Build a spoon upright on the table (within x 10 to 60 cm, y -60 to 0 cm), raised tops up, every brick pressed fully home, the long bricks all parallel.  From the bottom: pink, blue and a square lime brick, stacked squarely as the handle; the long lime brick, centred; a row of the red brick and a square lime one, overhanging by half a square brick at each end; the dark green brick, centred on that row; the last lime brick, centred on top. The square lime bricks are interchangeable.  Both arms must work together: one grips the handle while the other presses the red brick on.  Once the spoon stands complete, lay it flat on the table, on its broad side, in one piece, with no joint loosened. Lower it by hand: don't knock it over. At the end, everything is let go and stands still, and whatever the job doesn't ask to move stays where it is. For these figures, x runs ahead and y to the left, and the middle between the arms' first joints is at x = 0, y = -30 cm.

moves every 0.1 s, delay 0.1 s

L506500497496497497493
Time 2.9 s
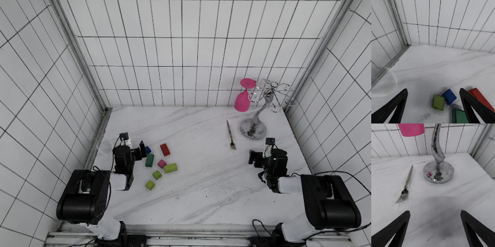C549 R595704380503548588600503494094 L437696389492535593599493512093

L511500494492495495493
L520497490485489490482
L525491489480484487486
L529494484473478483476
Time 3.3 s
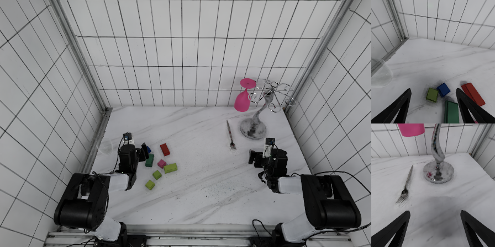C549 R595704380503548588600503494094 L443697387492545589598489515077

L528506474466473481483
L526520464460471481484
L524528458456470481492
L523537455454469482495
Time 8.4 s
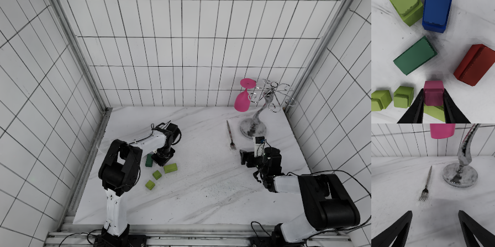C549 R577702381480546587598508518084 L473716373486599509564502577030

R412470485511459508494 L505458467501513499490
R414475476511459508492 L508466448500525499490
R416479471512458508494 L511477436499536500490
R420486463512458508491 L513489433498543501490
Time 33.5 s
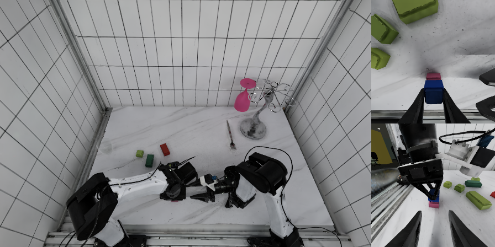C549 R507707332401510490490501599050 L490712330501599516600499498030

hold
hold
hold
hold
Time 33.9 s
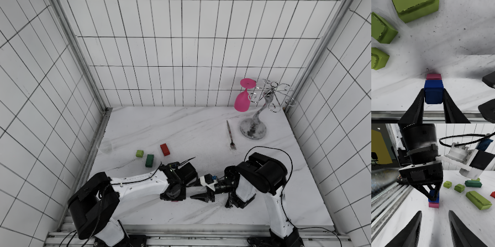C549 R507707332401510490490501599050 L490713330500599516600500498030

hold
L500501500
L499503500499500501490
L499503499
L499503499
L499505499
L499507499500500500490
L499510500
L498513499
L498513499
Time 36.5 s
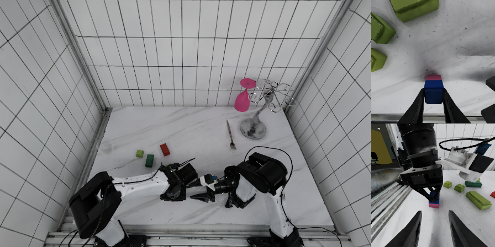C549 R507707332401510490490501599050 L490714330500599517600500498030

L496497501500489500490
L495497501500486500490
L495497502499487500490
L496498501499490501490
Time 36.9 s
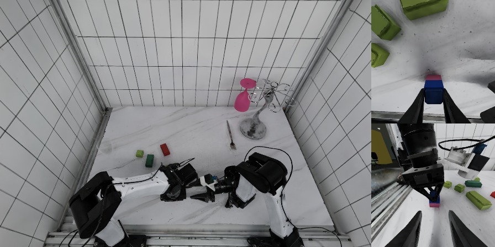C549 R507707332401510490490501599050 L489714330499599517600499507030

L497499501499493501490
L498500500499496501490
hold
hold
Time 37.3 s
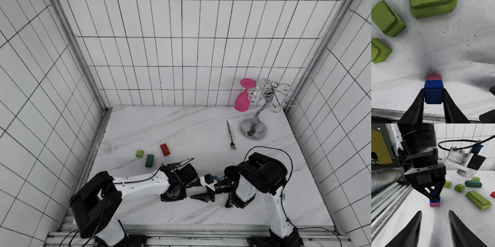C549 R507707332401510490490501599050 L489714330498599517599499513030

hold
hold
L499500500499499501507
L499499500
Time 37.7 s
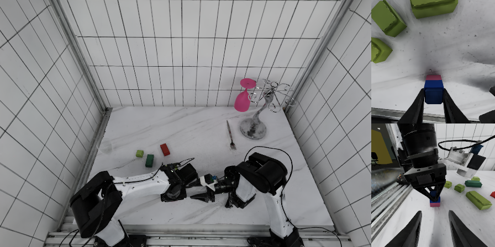C549 R507707332401510490490501599050 L489714330498599517599500514030

L499499500500500500516
L499499500500500500515
L499499500500500500509
hold
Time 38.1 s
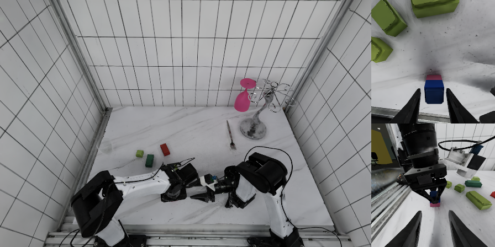C549 R507707332401510490490501599050 L489714330497599516599500514044

hold
hold
L500485501
L500471501
L501456501
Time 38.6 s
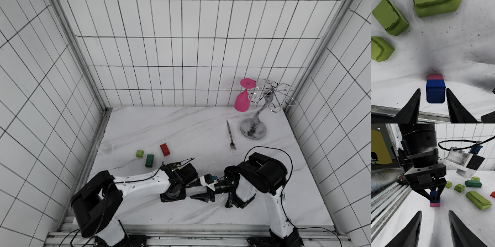C549 R507707332401510490490501599050 L488713330496599515599502515044

L501447501
L485457505502507499500
L469471508502514501500
L453488513504528503500
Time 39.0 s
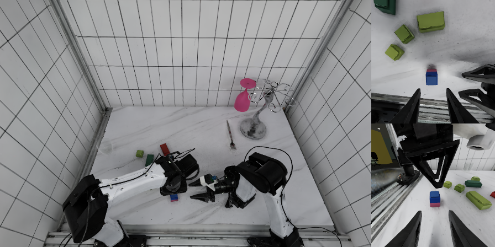C549 R507707332401510490490502599050 L488699333500598519599498514044

L449499516507541504500
L453511517509550503505
L462517522511556501505
L476521523512555499500
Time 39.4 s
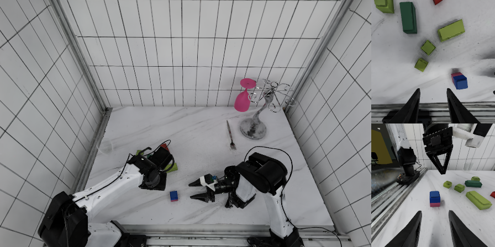C549 R507707332401510490490502599050 L468700338500598521599503487047

L487522523513553497500
L499518521512541496500
L505512519511529495500
L511504517510519495500
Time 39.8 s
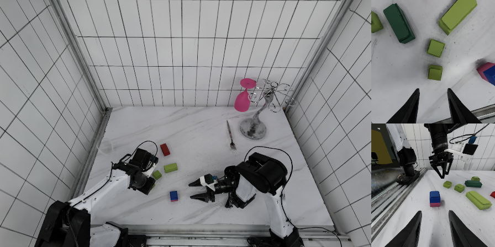C549 R507707332401510490490502599050 L458709341508597523587505451049

L511500513507513495500
L511499509505509496500
L510499507504506496500
L509499506504504496500
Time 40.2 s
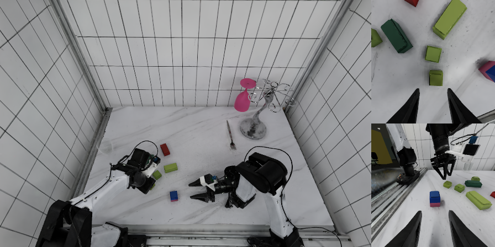C549 R507707332401510490490502599050 L458710343511596526581506442049

L509499505503504496500
L507499504503503496500
L505500502502502497500
L503500501
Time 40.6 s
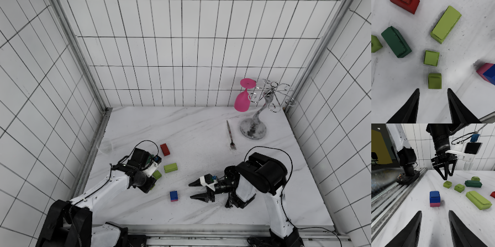C549 R507707332401510490490502599050 L460710345515595528580505440049

hold
hold
hold
hold
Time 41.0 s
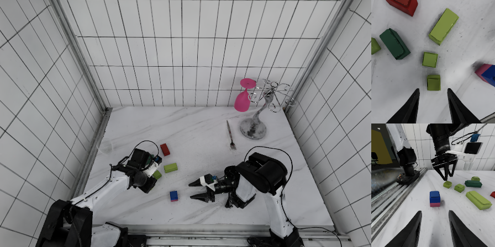C549 R507707332401510490490502599050 L461710345516595528579505439049

L499512500493500503500
L498524501487500505500
L498528501485500505500
L498522503488500504500
L499509504494500502500
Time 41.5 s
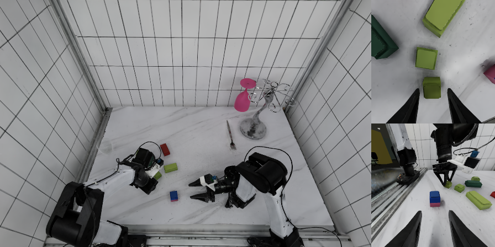C549 R507707332401510490490502599050 L460718344512598515579500439049

L499503505497499501500
L500500504
L500499503
L500499503
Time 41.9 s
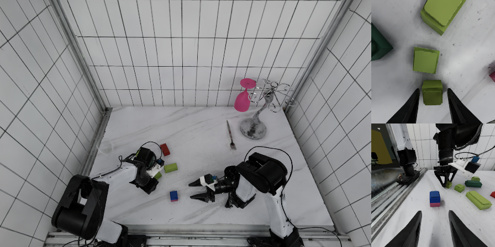C549 R507707332401510490490502599050 L460720344511599512579499439049

L499499503
L499499503
L499499502
L499500500499500501460
L499501498499500501460
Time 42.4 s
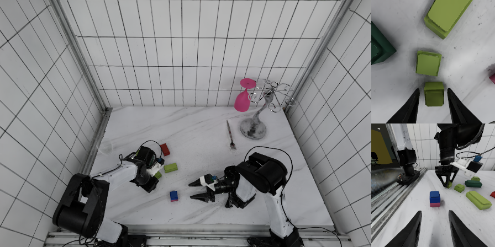C549 R507707332401510490490502599050 L461719345511599513579499439039

L499501498499500501469
L499501498499500501470
L499501498499500501470
L499491499
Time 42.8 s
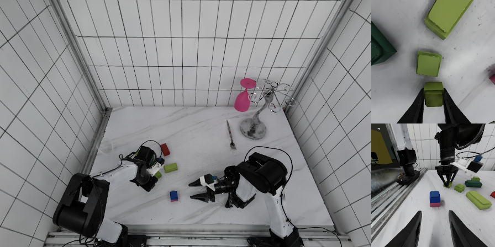C549 R507707332401510490490502599050 L461719346511599513579499439030

L499481499
L500467500
L500458500
L505454498502494500490
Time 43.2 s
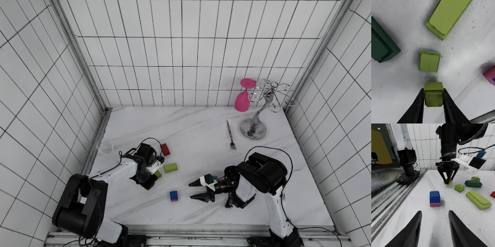C549 R507707332401510490490502599050 L461716346510599510579498439030

L511457494500488500490
L522462490499475501490
L531466488498464501490
L537473486499455501490
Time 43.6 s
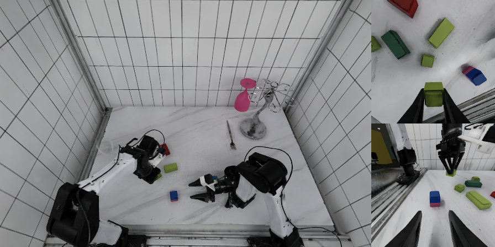C549 R507707332401510490490502599050 L467701346510599513585498448030

L538479487500448501490
L532493483499448502490
L527503481499448502490
L517509479500461502490
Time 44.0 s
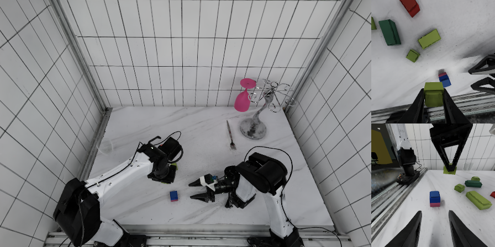C549 R507707332401510490490502599050 L482695341505599515599498484030

L513511479502473502490
L506514486503484502490
L501521490502489502490
L498522495502493502490
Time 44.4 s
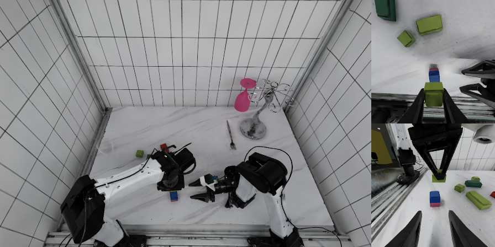C549 R507707332401510490490502599050 L488697334501599514600498506030

L499521499503495502490
L501517500504497501490
L501515500504498501490
L500510501503498501490
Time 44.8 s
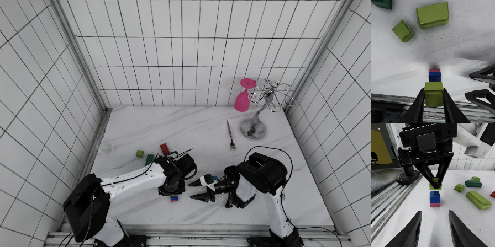C549 R507707332401510490490502599050 L488704332499599514599499511030

L499507502503498501490
L498505502503499502490
L497504501502499502490
L496504501502499502490
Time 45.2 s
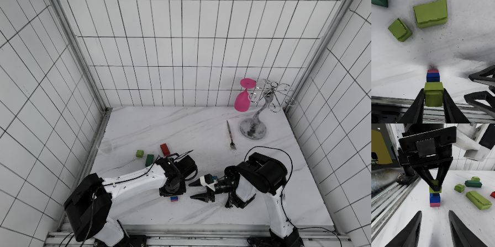C549 R507707332401510490490502599050 L489705332500599515599498512030

L495504501502499502490
L496504500
L497502500
hold
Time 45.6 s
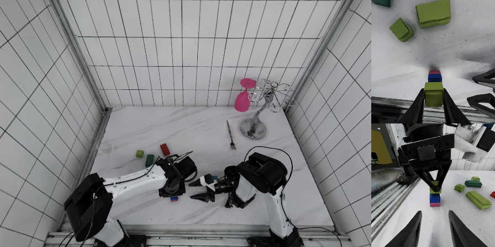C549 R507707332401510490490502599050 L488706332498599515599500513030

hold
hold
hold
hold
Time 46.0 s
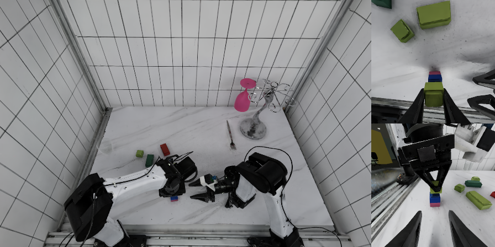C549 R507707332401510490490502599050 L488706332498599516599500513030

L501501500
L502502500
L502504499
L502506498
L502507498
L502506498
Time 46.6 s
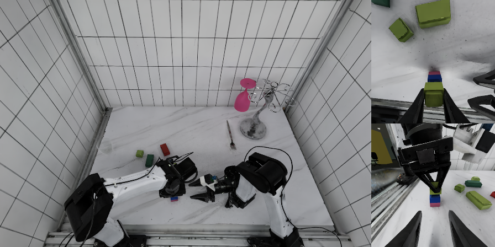C549 R507707332401510490490502599050 L488707332498599517599500513030

L502505499
L501503500
L501502500
L500502500
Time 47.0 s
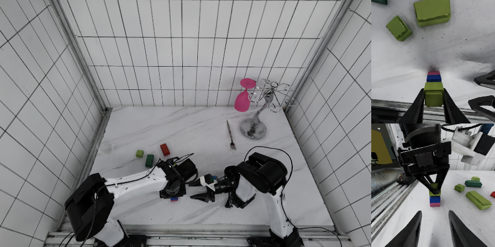C549 R507707332401510490490502599050 L489708331499599517599499513030

L500502500
hold
hold
hold
hold
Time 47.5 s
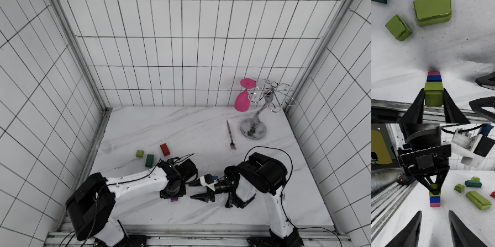C549 R507707332401510490490502599050 L488708331498599516599500513030

hold
L499494502500499500490
L498487504
L499488504
L500489503
L500495501
L500499500
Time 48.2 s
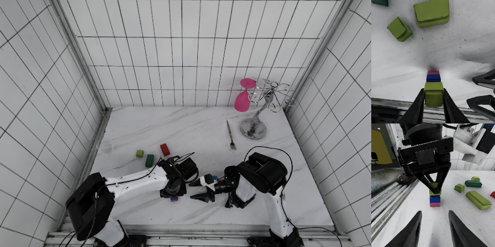C549 R507707332401510490490502599050 L489707332498599516599500513030

L501502499
L501504499
L500505499
L499505499
L500503500
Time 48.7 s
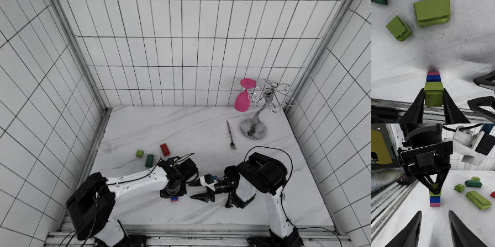C549 R507707332401510490490502599050 L489707332498599516599500513030

hold
hold
hold
hold
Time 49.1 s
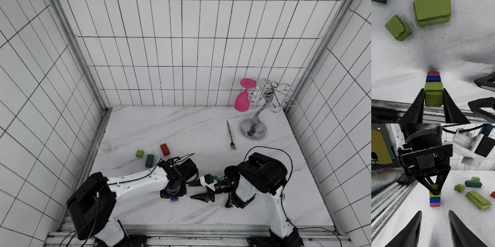C549 R507707332401510490490502599050 L489708332498599516599500514030

L499502499499499501490
L499504499
L499504499
L499502499499500501490
L499504499500500500490
L499506499
L499509499
L498512499
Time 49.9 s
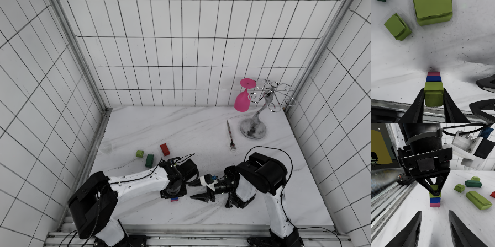C549 R507707332401510490490502599050 L489709332497599516599501514030

L498511498
L499508499
L498508498
L498508498
L498507498
L498508498
L498508498
L498507498
L498507498
L498507498
L498507498
L498508498
L498508498
L498503498499500500507
L498499498
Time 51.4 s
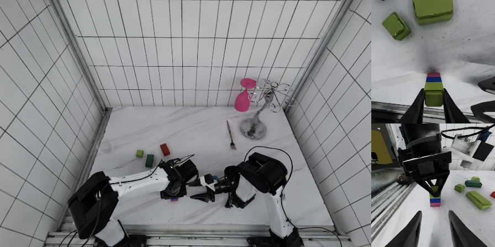C549 R507707332401510490490502599050 L489710332498599516599500514030

L498499498499500500516
L499500498500500500515
L499499499500500500509
hold
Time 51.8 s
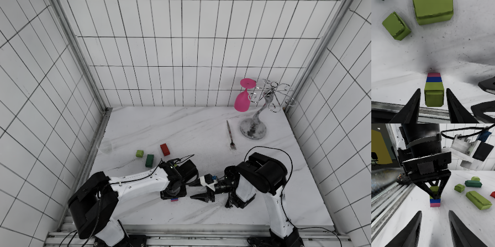C549 R507707332401510490490502599050 L489710331497599516599500514044

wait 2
L500485500
L500471500
L500455500
L501444501
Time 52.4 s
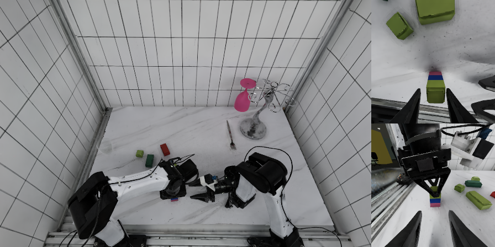C549 R507707332401510490490502599050 L489707331496599516599501514044

L497455508501504499500
L491471514499508501500
L488486523499522503500
L488492531500535503500
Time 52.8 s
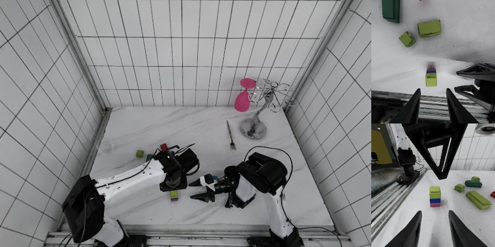C549 R507707332401510490490502599050 L489695335499598519599499511044

L494497535501546502500
L499501536502552501500
L503505538503555499505
L506506540504557498505
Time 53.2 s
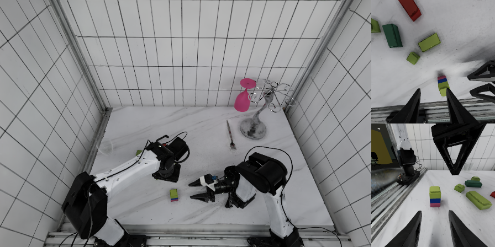C549 R507707332401510490490502599050 L483695345500599517597504476045

L508509540505558497500
L509511540506558496500
L509515538506558496500
L510517537506558495500
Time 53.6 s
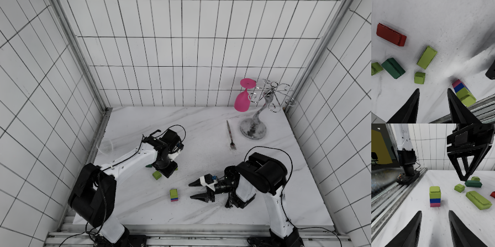C549 R507707332401510490490502599050 L481701355507599514574505432048

L511516533506551495500
L512514529506543494500
L512509523506530493500
L512506519505519493500
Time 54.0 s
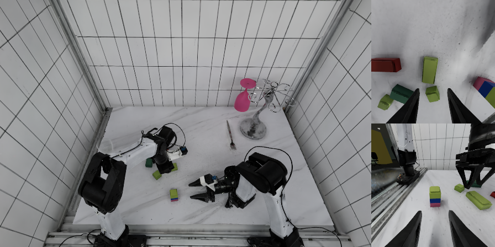C549 R507707332401510490490502599050 L480708362512599510541504409049

L512501515504511493500
L511499511503507494500
L510497509502505494500
L509496508502504494500
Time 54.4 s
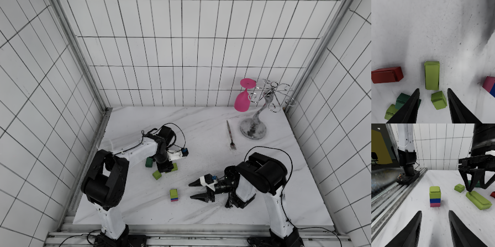C549 R507707332401510490490502599050 L481711365515598511528506404049

L509496507501503495500
L508496507501503495500
L507497507501502495500
L505498504501501497500
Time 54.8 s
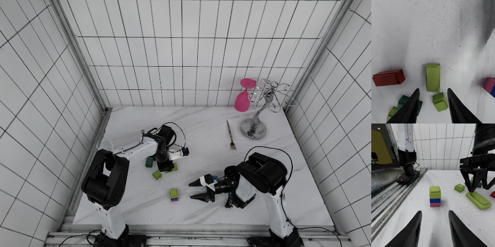C549 R507707332401510490490502599050 L482711365517598511527506404049

L503499502
L502499501
hold
hold
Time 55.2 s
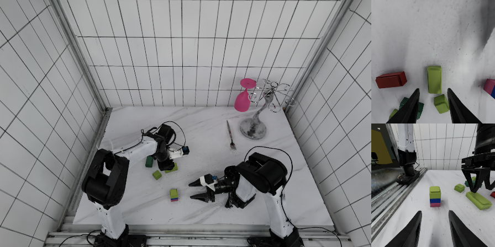C549 R507707332401510490490502599050 L483710367520597511526506404049

hold
hold
L501513500496500502500
L502526501493500503500
L501530499491500504500
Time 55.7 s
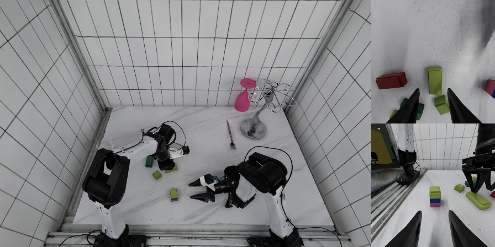C549 R507707332401510490490502599050 L483710367520597511526506404049

L499527497492500503500
L499513498496500502500
L500504499
hold
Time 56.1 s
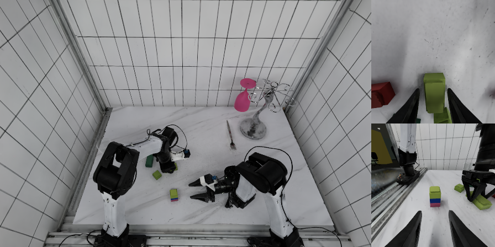C549 R507707332401510490490502599050 L483720367516599503526498403049

hold
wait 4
L500500499499499500460
L500500500500499500460
L500500500500499500469
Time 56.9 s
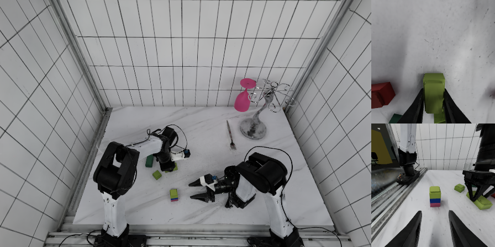C549 R507707332401510490490502599050 L483720367516599503526498403031

L500500500500500500469
L500500500500500500469
L500490500
L500480500
L500467500
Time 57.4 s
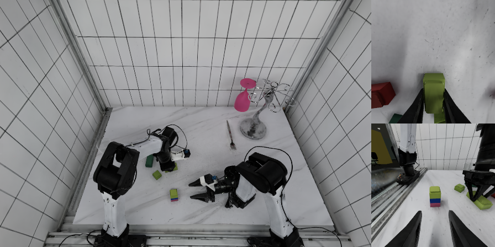C549 R507707332401510490490502599050 L483719367516599503526498403031

L499456499
L498454494500498500490
L498455489500496500490
L496460481499482500490
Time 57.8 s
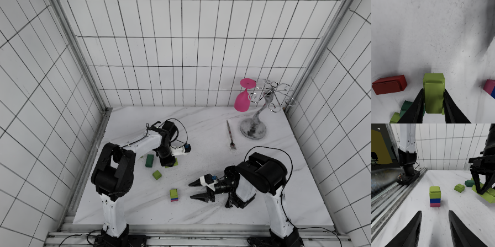C549 R507707332401510490490502599050 L484710369516599504526499404031

L496463475498469501490
L495466472499459501490
L492470468499454501490
L490477465498450502490
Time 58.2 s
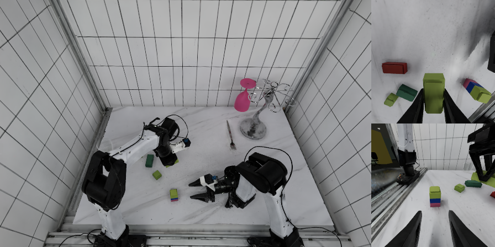C549 R507707332401510490490502599050 L485699363517598508550499413031

L489480465498448502490
L490484465498448502490
L489487465499447502490
L489490464499446503490
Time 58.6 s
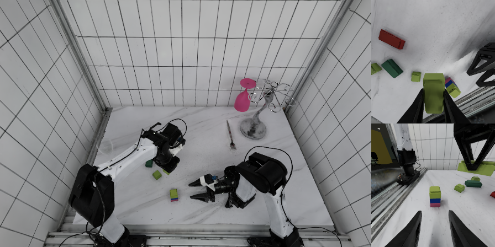C549 R507707332401510490490502599050 L485692352512599512583497444030

L490493464500446503490
L492498467500448503490
L493502470501451503490
L497507473501464503490
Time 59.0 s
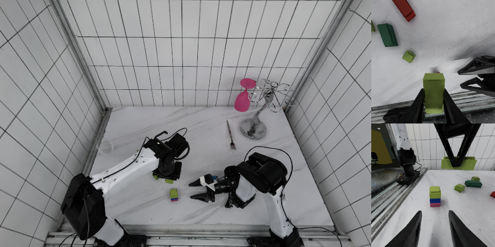C549 R507707332401510490490502599050 L487691342505599514599497487030

L501510474502476504490
L499514482503486503490
L496516489503490503490
L494515497504493502490
